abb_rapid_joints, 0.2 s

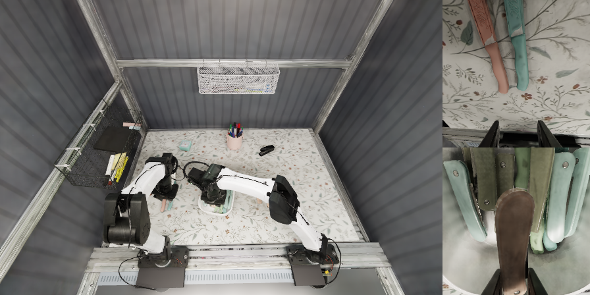R joints 63 132 118 -74 2 76, 206 98 82, 2 0 -100, -23 -97 -1, 23. L joints -3 87 59 -69 -8 4, 220 318 91, -13 14 -98, -15 -98 -13, 36. Camera -129 68 880, 64 -1 -77, -2 -100 0
T_ROB_R: MoveAbsJ [62.8,132.2,117.6,-74.4,1.8,76.4], vmax, fine, tool0;
T_ROB_R: g_MoveTo 22.8;
T_ROB_L: MoveAbsJ [-3.4,86.7,58.7,-69.1,-8.2,4.1], vmax, fine, tool0;
T_ROB_L: g_MoveTo 35.7;

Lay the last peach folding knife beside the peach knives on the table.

T_ROB_R: MoveAbsJ [58.6,121.4,108.6,-75.4,2.1,69.3], vmax, fine, tool0;
T_ROB_R: g_MoveTo 0.0;
T_ROB_L: g_MoveTo 37.3;
